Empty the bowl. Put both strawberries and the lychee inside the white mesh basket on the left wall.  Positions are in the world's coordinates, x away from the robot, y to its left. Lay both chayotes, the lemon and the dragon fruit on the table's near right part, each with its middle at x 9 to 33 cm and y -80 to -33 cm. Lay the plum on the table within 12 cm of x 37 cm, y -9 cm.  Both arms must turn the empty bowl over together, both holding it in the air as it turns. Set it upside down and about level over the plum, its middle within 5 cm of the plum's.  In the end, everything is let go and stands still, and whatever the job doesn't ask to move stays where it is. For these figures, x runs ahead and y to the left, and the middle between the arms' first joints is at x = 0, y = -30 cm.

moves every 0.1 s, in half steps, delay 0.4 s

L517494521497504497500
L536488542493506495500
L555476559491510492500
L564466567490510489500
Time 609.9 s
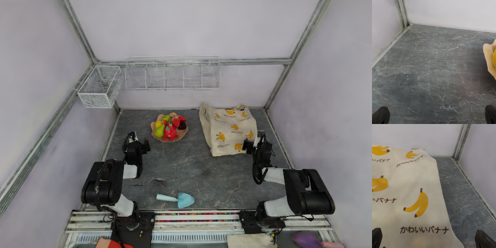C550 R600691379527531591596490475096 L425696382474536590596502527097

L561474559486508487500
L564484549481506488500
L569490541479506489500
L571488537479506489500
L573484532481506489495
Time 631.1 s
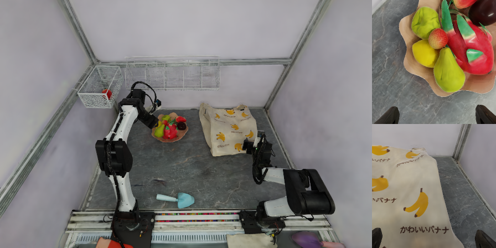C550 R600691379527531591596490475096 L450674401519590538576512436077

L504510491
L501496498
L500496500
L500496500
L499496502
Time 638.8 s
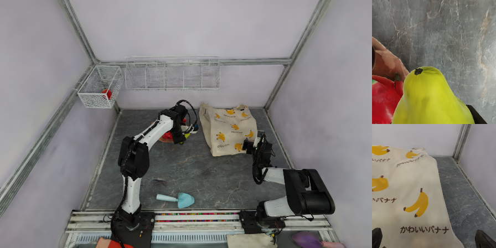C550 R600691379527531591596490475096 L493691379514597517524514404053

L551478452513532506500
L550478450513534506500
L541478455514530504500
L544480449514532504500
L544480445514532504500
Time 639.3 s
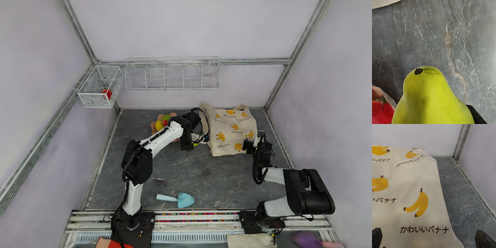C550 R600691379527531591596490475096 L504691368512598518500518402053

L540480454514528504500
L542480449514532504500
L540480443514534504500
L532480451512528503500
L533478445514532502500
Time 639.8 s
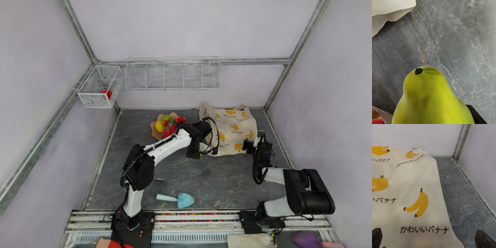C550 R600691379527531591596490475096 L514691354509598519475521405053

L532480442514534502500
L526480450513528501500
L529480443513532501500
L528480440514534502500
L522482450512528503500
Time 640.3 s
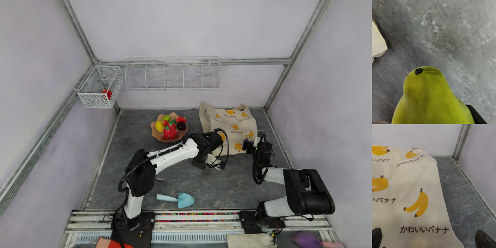C550 R600691379527531591596490475096 L521692342508597521454523414053

L523484442512532503500
L523486438514534504500
L515486450512528503500
L515500445510530507500
L514516447510530511500
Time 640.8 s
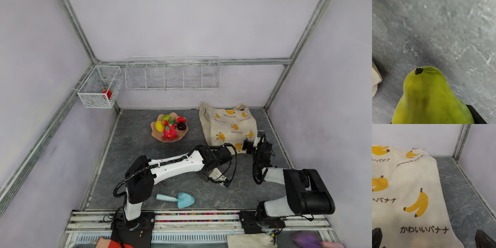C550 R600691379527531591596490475096 L526692330509597524436524427053

L508518462509524510500
L504540480504514515500
L500560500501504518500
L496574509499500522500
L496566509498498519500
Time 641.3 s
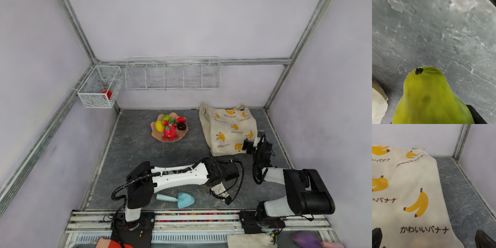C550 R600691379527531591596490475096 L529694316508596527420522445053

L498550510499498513500
L497538512498498510500
L499532513499498508500
L497530512499498508500
L500526511499496506500
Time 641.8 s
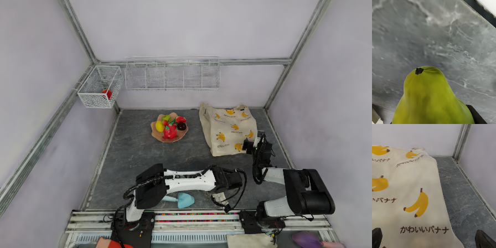C550 R600691379527531591596490475096 L528705315497597525416512447053

L500518509
L502516512500498504500
L502518512500498504500
L499520513499496506500
L502518512499496506500
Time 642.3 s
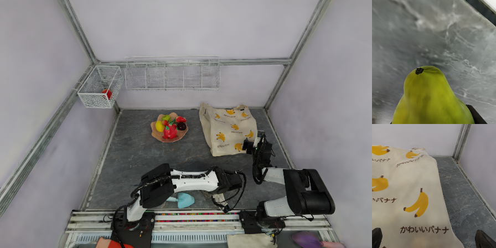C550 R600691379527531591596490475096 L528710315493597524416507447053

L502510512500496504526
L504502511502498501526
L502498510502498501515
L502498510
L502498510
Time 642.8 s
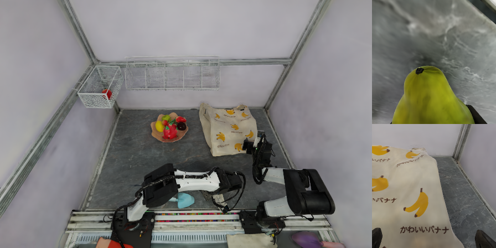C550 R600691379527531591596490475096 L528713315490597524416505447064

L500500509
L498502506
L496504500
L496502498
hold
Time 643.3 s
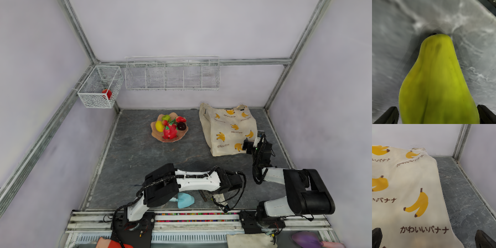C550 R600691379527531591596490475096 L528713316491597524416506446078

hold
hold
hold
L502468494501500492500
L506438492504502482500
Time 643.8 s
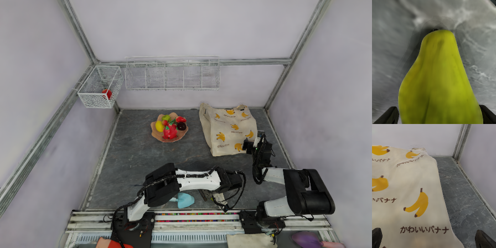C550 R600691379527531591596490475096 L528713317490596524416505446078

L508396492506500470500
L511360496508496457500
L503378514504482460500
L494416530501468468500
L488460547494456478500
L490478559492448479500
L495476561493446477500
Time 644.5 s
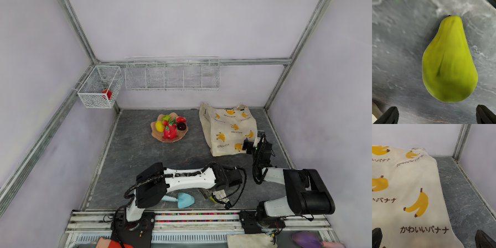C550 R600691379527531591596490475096 L530699317503596528418518446078

L499478558493446477500
L495484557491446476500
L492490558490446478500
L490494559490446478505
L492492558492446479505
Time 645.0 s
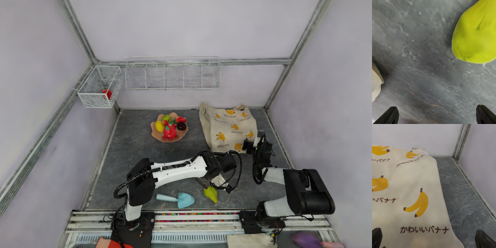C550 R600691379527531591596490475096 L527691328506596529438527426078

L490490557492446479500
L488490558493446477500
L485490559493444477500
L483490560493444477500
L483490560493446477500
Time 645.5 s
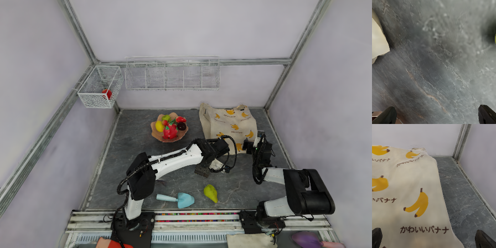C550 R600691379527531591596490475096 L522690342506596528471528408083

L481490559493446477500
L478490560494446478505
L476490559494446478505
L474488559495446476500
L473488558495446476500
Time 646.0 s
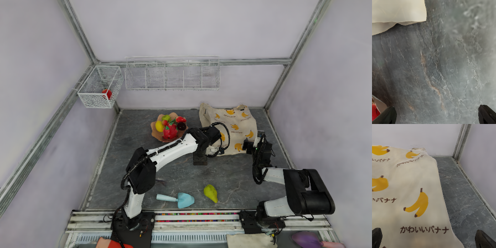C550 R600691379527531591596490475096 L517688354506596527503527404083

L470488559495446476500
L470488559495446476500
L466488557497446477500
L464488557497446477500
L463488556497446477500
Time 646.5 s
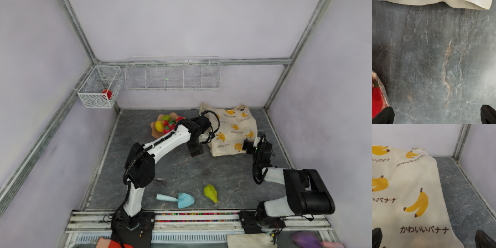C550 R600691379527531591596490475096 L509687366506596526537522410087

L463488556497446477500
L459488554497446477505
L457488553499446478505
L455488553500446476500
L453488552500446476500
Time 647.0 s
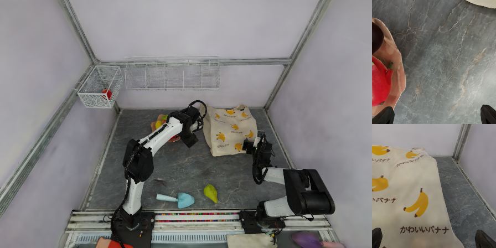C550 R600691379527531591596490475096 L499686378506596526567515428087

L452488551500446476500
L454488550501450477500
L471490536502462481500
L476490529501468483500
L482488527503472484500
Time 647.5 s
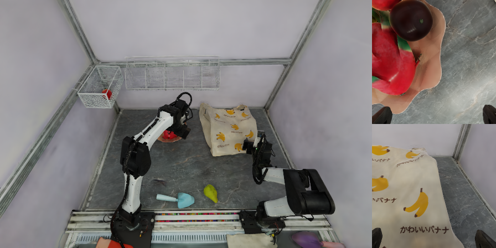C550 R600691379527531591596490475096 L487685388507596527589507455092

L482490527503474484500
L480490526502476486500
L489492521503482488500
L496492518503484488500
L498492514504486491500
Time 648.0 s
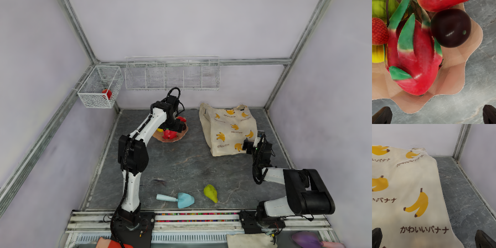C550 R600691379527531591596490475096 L478684394507596528598499478092

L495492517504486491500
L489492519504486491500
L489492521504486491500
L493492517504490491500
L501492513504494491500
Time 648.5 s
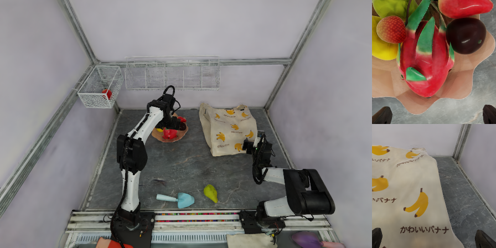C550 R600691379527531591596490475096 L475683396507596528599496487092

L507492509503496493500
L509492510505498493500
L507492509505498493500
L507494509505498493500
L507494509504498495500
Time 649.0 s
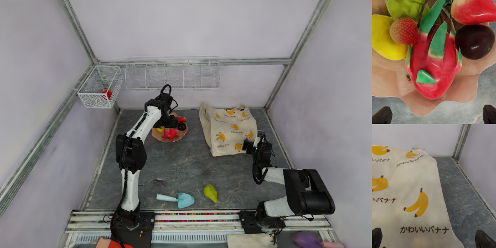C550 R600691379527531591596490475096 L472683398507596528600495493092

L504494511504498495500
L503494508
L503494508
L502496505
L501496503
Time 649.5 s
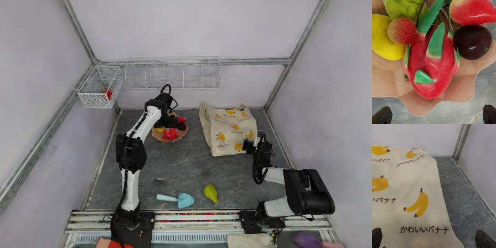C550 R600691379527531591596490475096 L473683398509596528600493494092

hold
hold
hold
hold
hold
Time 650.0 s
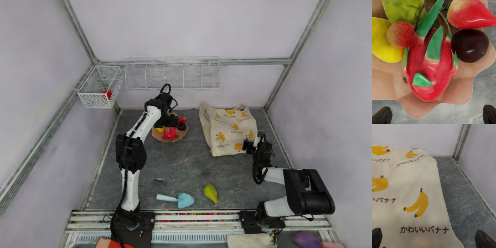C550 R600691379527531591596490475096 L473683399510595530599491494092

hold
L497514501497500501500
L497526503495498502500
L495552507489498504500
L493578510484498506500
L495588511482498507500
L498582510482498505500
L499560508487498505500
L499546506491500505500
L497536501492500503500
L496536498492500503500
L496534498492500503500
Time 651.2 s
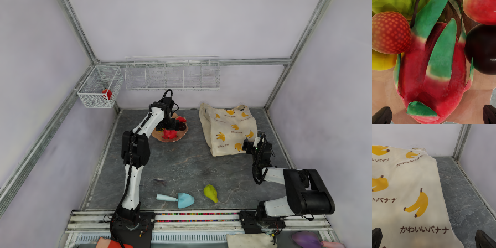C550 R600691379527531591596490475096 L473697401507598520600494496092

L498528499494500504500
L498526499494500504500
L498526499494500504500
L496528498494500504500
L495526496494500504500
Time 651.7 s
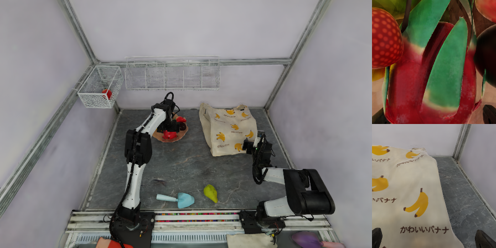C550 R600691379527531591596490475096 L473702402506598518600495496092

L496522494494500504500
L496520494495500502500
L498518495495500502495
L496516494495500502495
L496516494495500502494
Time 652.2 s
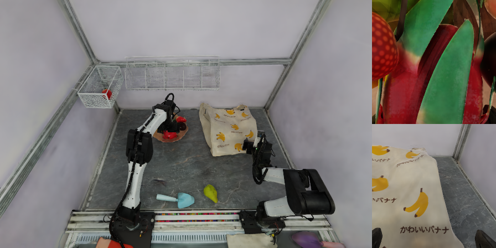C550 R600691379527531591596490475096 L474704403505598516600495496092

L499516493495500502494
L499514493495500502494
L499510493497500503494
L499510493497500503494
L499510493497500503494
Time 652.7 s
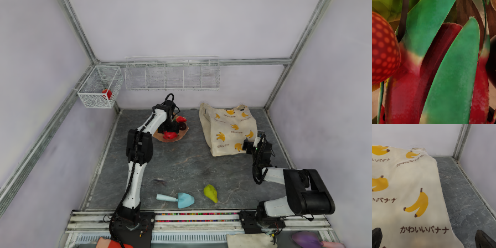C550 R600691379527531591596490475096 L473705403505599516600495496085

L499508493495500502494
L499508493496500500494
L499508493496500500494
L499506493497500501495
L499506493497500501507
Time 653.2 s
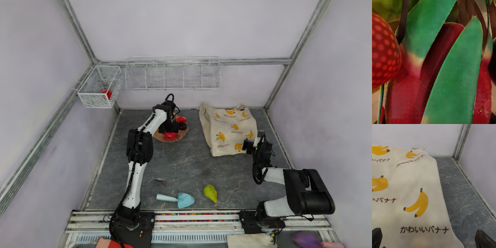C550 R600691379527531591596490475096 L473706403505599516600495496077

L499506493
L499506493
L499506493
L498506495
L498506495
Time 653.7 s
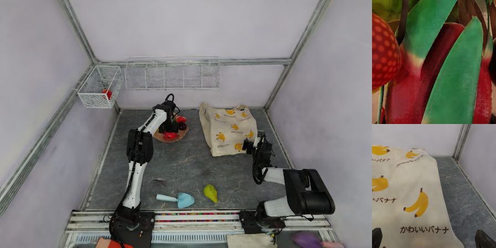C550 R600691379527531591596490475096 L473706403505599516600495496076

L498504495
L499504493
L499504493
L498482488500500500500
L496458483504500500500
L496418474512502497500
L494376465518502495500
L518348458526500490500
L525362478529500489500
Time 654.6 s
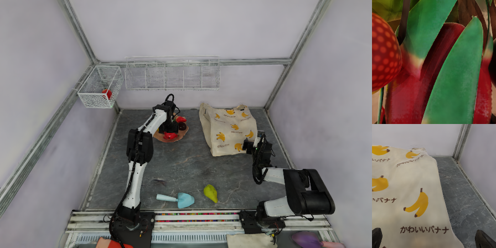C550 R600691379527531591596490475096 L473706403505599516600495497076

L549360478535500485500
L570394480531500483500
L584420478527498483500
L594428484528498480500
L569434502528496482500
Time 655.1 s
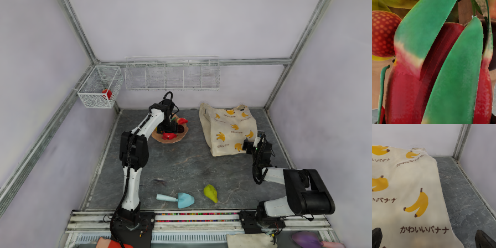C550 R600691379527531591596490475096 L475692395507598520600493496076

L565432502526494481500
L572428501527494477500
L583428490528494475500
L570428494527496479500
L575426493527496477500
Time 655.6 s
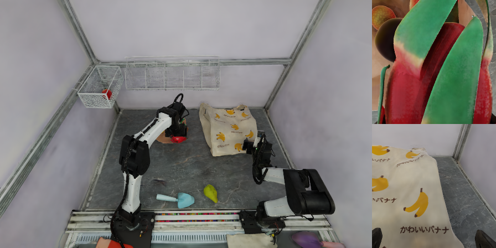C550 R600691379527531591596490475096 L488690387511597522599490495076

L575426493526494474500
L581428485525494474500
L564426493524496475500
L571424487525496474500
L571424483524496471500
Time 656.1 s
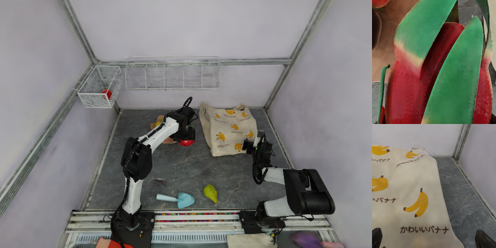C550 R600691379527531591596490475096 L500690381516596524599484496076

L579424473523494468500
L567424486523496473500
L571422483522496470500
L570424480520494469500
L575424467519494467500
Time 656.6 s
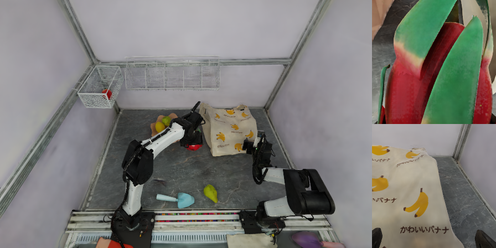C550 R600691379527531591596490475096 L512691372522594526597478498076

L563422480520496469500
L566420474519498467500
L567420472517496466500
L574422460516496463500
L564422473516496468500
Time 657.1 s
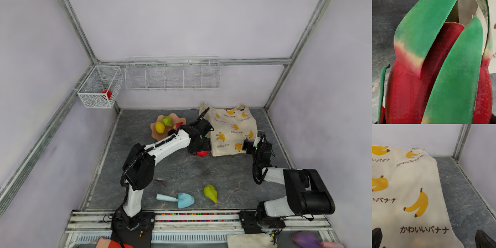C550 R600691379527531591596490475096 L523691362528592526596471498076

L565420467515498465500
L563420464513496464500
L568420453512496462500
L560418467513496464500
L562418464512498464500
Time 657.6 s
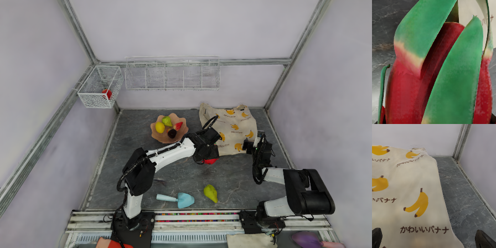C550 R600691379527531591596490475096 L531691352534590525594465498076

L561418461510496463500
L564418449509496460500
L556418461510498463500
L556420457507498464500
L559424456505496463500
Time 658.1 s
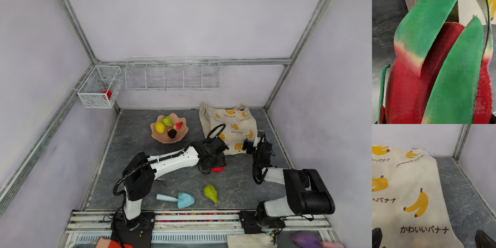C550 R600691379527531591596490475096 L539691341541588524591458500076

L562430444502496461500
L553428458504498465500
L555448469502498470500
L557466484502496475500
L561488485501496478500
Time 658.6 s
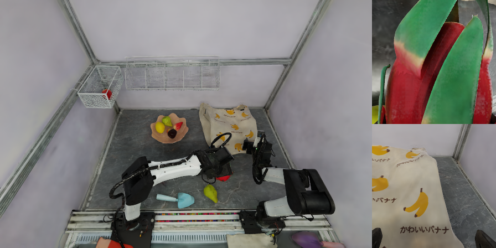C550 R600691379527531591596490475096 L546691328547586521588452503076

L560518493500498489500
L555530500501500494500
L549520513503498493500
L553490519506498485500
L558468521508498482500
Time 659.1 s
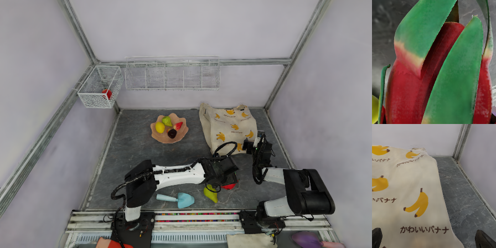C550 R600691379527531591596490475096 L550695321548586518587450505076

L558464521509500480500
L553472519507500483500
L544480515506500485500
L541482516506500487500
L536482513506500487500
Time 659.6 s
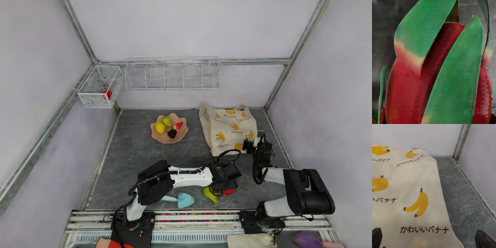C550 R600691379527531591596490475096 L553708320541590515590457508076

L534484513505500489500
L530490511504502491500
L530496511503502493500
L529498508503502493500
L525496507502500494520
